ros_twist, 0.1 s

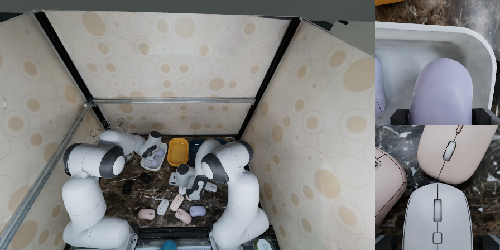R 290 -60 22, 0 -1 -100, 18 98 -1, 74. L 475 180 92, -9 23 -97, -96 24 14, 57. Camera -91 -49 1128, 66 -4 -75, -3 -100 3

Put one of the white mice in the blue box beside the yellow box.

right_twist: {linear: {x: 0.002, y: 0.003, z: -0.004}, angular: {x: 0.00, y: 0.00, z: 0.00}}
right_gripper: {position: 0.075}
left_twist: {linear: {x: 0.000, y: 0.000, z: 0.000}, angular: {x: 0.00, y: 0.00, z: 0.00}}
left_gripper: {position: 0.017}
